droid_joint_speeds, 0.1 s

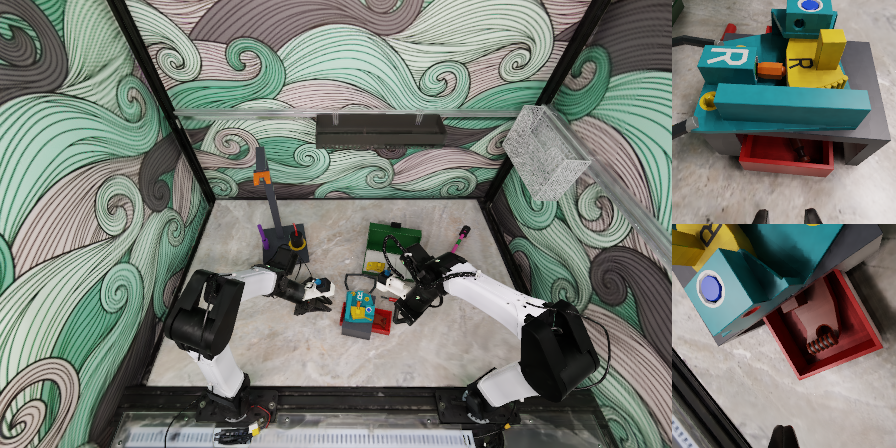R joints 29 88 58 -59 -26 -14, 194 -114 92, -16 40 -90, 65 -65 -40, 0. L joints -17 100 47 -22 55 70, 250 79 57, -10 -82 -56, -99 12 1, 20. Camera -123 49 879, 64 1 -77, 0 -100 0

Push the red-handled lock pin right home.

[0.09, -0.19, -0.22, 0.25, 0.13, -0.51, 1.00, 0.00, -0.01, -0.01, 0.01, 0.01, -0.01, 0.79]
